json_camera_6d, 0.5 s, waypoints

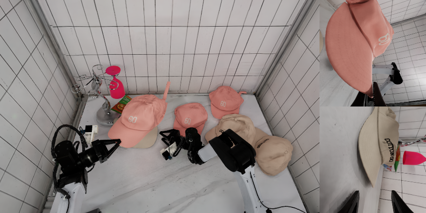R 18 158 996, -84 -20 50, -20 -74 -64, 48. L -165 142 735, 83 -39 40, 20 -46 -86, 7. Camera 903, 0 -64 -77
{"right": {"position": [0.018, 0.158, 0.996], "rotation": [-0.496, 0.645, -0.581, -0.205, -0.737, -0.644], "gripper": 0.048}, "left": {"position": [-0.165, 0.142, 0.735], "rotation": [-0.518, -0.798, 0.308, 0.197, -0.462, -0.865], "gripper": 0.007}}

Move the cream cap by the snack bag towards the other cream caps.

{"right": {"position": [-0.021, 0.141, 1.017], "rotation": [-0.466, 0.662, -0.588, -0.197, -0.725, -0.660], "gripper": 0.048}, "left": {"position": [-0.165, 0.142, 0.735], "rotation": [-0.518, -0.798, 0.308, 0.197, -0.462, -0.865], "gripper": 0.000}}
